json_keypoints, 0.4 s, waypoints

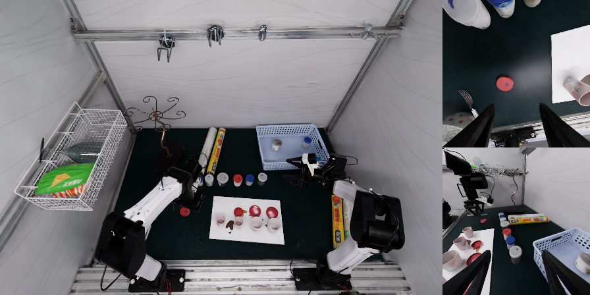R 379 -219 169, 34 94 -9, 94 -34 0, 78. L 258 197 91, 6 -1 -100, -32 -95 -1, 71. Camera -83 62 905, 62 0 -78, -1 -100 -1
{"right": {"points": [338.5, -331.5, 179.6, 332.6, -202.4, 169.2, 425.3, -235.7, 168.7]}, "left": {"points": [250.7, 197.3, 211.2, 243.0, 153.7, 90.8, 272.4, 239.7, 92.1]}}

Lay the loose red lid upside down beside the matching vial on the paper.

{"right": {"points": [338.1, -331.2, 179.4, 331.6, -201.8, 169.1, 425.6, -235.7, 168.8]}, "left": {"points": [262.2, 231.8, 206.4, 250.2, 188.1, 86.3, 274.7, 275.8, 86.5]}}
